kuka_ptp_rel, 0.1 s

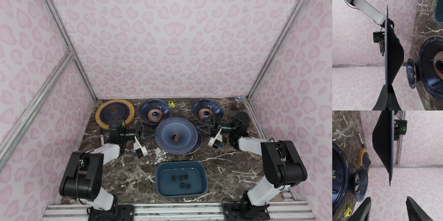R joints 4 96 43 54 -77 -90, 344 -114 235, 15 99 0, 0 0 100, 49. L joints -7 89 38 50 81 92, 297 103 237, 3 -100 0, 0 0 -100, 2. Camera -118 65 906, 64 -1 -77, -2 -100 0

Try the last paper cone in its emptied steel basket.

R: PTP_REL {A1 0.71, A2 -0.08, A3 0.23, A4 -0.81, A5 -0.76, A6 -0.54}
R: GRIP(49.9)
L: GRIP(1.4)
